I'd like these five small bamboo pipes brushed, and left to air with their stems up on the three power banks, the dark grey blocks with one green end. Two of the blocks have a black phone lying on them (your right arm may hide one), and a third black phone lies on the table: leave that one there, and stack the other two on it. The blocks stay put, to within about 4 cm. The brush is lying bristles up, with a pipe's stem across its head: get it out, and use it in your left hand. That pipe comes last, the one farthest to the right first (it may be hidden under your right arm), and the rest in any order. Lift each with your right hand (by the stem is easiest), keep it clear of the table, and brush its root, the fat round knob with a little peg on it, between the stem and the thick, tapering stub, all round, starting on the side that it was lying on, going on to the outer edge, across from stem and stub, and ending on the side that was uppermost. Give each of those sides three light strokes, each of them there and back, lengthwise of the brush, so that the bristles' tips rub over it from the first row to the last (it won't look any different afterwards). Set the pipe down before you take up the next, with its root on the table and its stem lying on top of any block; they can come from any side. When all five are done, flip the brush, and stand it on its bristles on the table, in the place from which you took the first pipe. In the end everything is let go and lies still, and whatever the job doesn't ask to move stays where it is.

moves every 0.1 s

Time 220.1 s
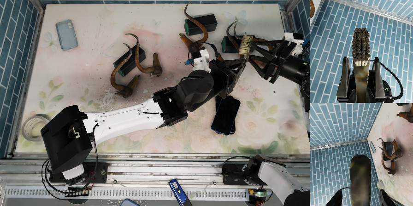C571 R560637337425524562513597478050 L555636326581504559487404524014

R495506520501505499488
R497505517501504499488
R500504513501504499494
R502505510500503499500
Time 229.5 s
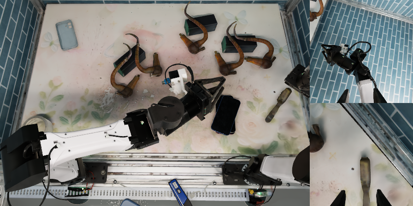C571 R617683330525592531576501435041 L539635310581503558487404523033

hold
hold
hold
hold
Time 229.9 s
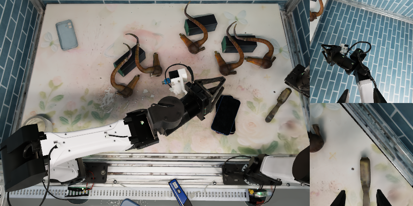C571 R617683330525592531576501435041 L539635310581503558487404523033

hold
hold
hold
hold
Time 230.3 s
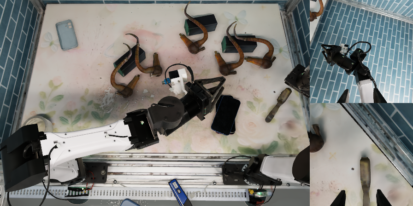C571 R617683330525592531576501435041 L539635310581503558487404523033

done
